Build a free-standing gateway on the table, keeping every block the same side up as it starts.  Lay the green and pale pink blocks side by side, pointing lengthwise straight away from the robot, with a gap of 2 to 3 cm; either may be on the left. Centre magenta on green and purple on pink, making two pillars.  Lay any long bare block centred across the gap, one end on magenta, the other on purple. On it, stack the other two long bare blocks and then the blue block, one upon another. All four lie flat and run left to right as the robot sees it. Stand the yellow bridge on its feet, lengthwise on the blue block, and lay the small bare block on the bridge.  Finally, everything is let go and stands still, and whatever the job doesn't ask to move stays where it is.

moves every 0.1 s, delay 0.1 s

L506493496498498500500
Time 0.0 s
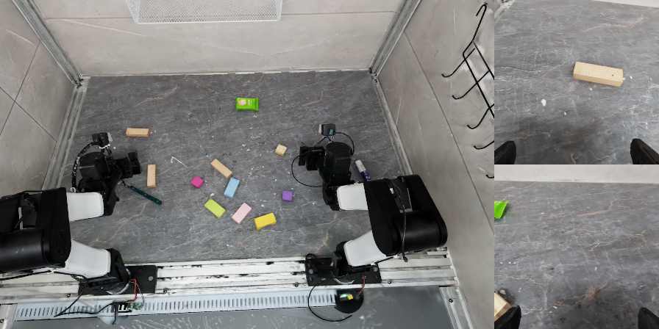C562 R557702376492544589600500509093 L402706367490553584599495514093

L512486493496496499500
L530480483491490498491
L541477475488484498491
L549483467483478497489
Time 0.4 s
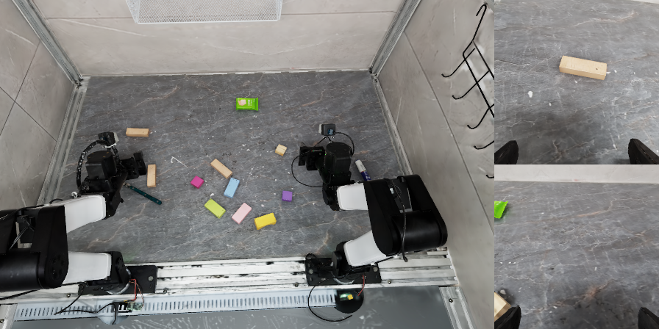C562 R557702376492544589600500509093 L414700364492558581599493514084

L545494458479472498493
L540502451476468498489
L537504447476466499493
L534505446477466500490
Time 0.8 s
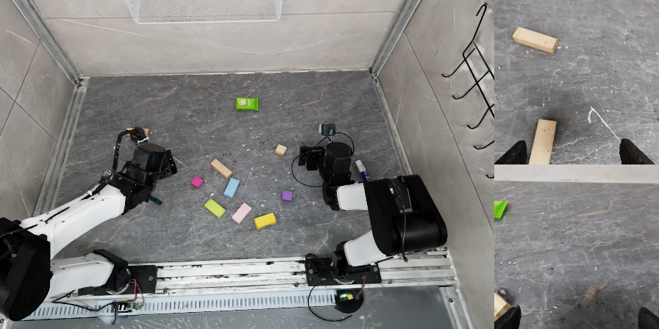C562 R557702376492544589600500509093 L439696355487573567595489530071

L533504446478466501493
L533503445480467500490
L535502446481468500493
L536503446481470498490
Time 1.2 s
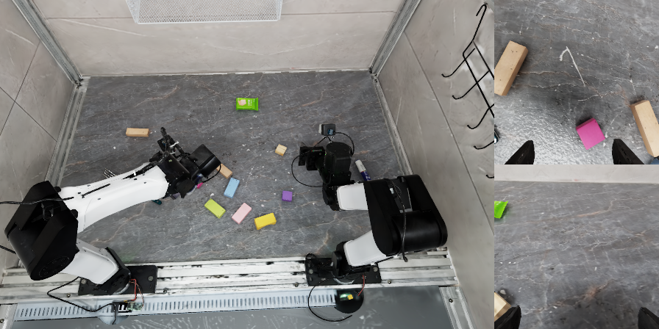C562 R557702376492544589600500509093 L460697343478586547584492554059

L538505447481472497493
L528510453483476498493
L520513459485480500500
L504515470488485502500
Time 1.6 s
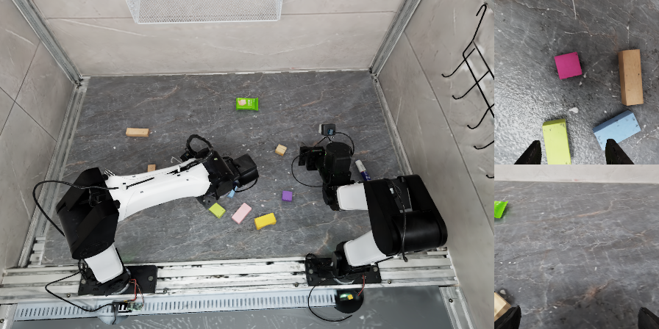C562 R557702376492544589600500509093 L477700333480593530570492571049

L496513479491490504500
L491507486494494505500
L489504489495497506500
L489502490496498506500
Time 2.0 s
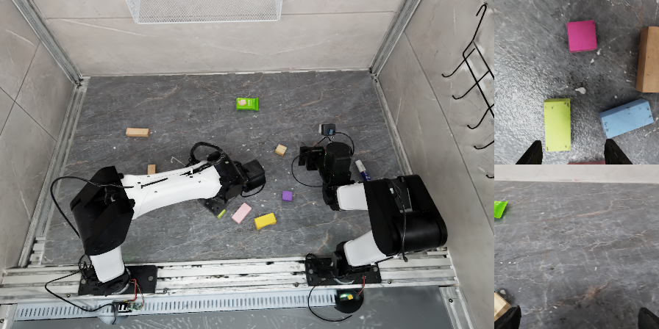C562 R557702376492544589600500509093 L479703330480595524564494577049

L488501491496499507500
L488501492496500507500
L488501492496500507500
L489501493497500506500
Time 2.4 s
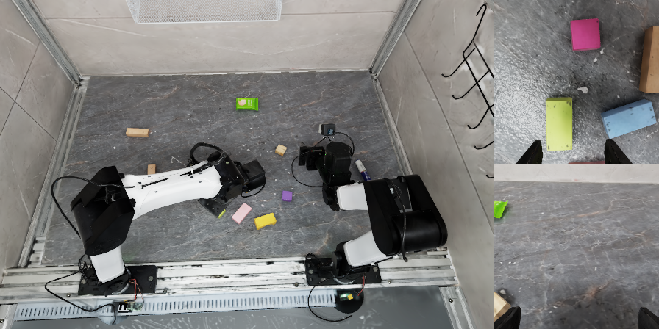C562 R557702376492544589600500509093 L479703329479595523563496577049

L491499494498500505500
L494499496499500503500
L496499498
hold
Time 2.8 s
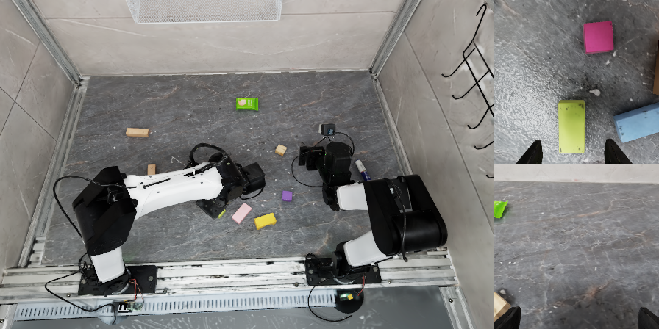C562 R557702376492544589600500509093 L477703328475595521564500577049

hold
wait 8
L502508500
L503516499
L503525499
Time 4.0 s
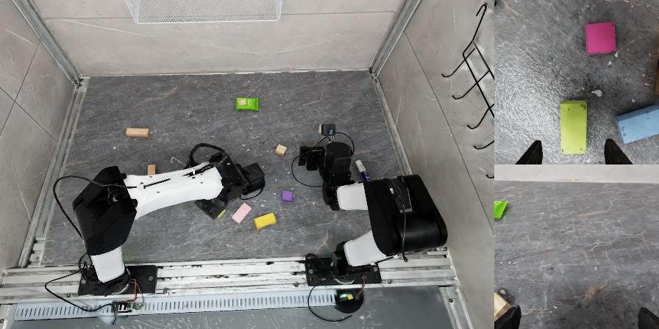C562 R557702376492544589600500509093 L477704328475595521563499577049

L501532498
L501531499
L502527501
L504520501
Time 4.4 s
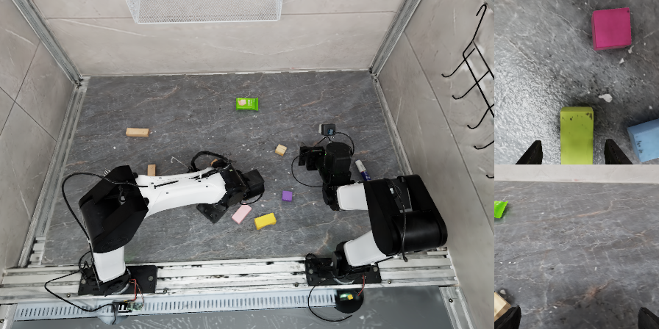C562 R557702376492544589600500509093 L476712327474594520563501577049

L503515501
L502511501
L501508500
L500507499
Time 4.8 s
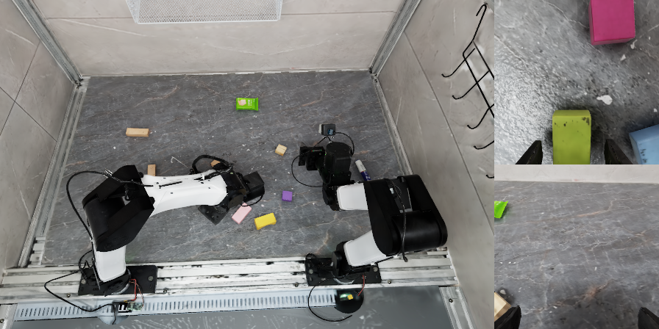C562 R557702376492544589600500509093 L477714327476595521563499577049

L499506499
L498506499
L498506499
L498505499499501501471
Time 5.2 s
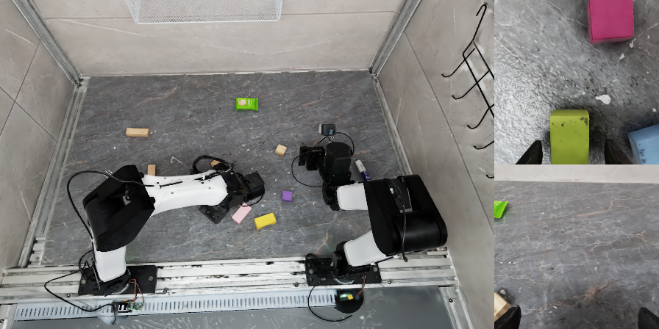C562 R557702376492544589600500509093 L477715327475595521563499577049

L499503499499501501471
L500492499500501501485
L500482500500501500492
L497466497500509500492
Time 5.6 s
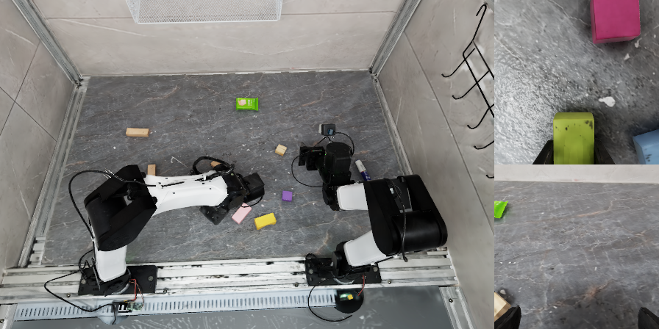C562 R557702376492544589600500509093 L477715327474594520564501577029

L494451494500517500492
L488451488500532499490
L482458484501543499490
L474477480501550501490
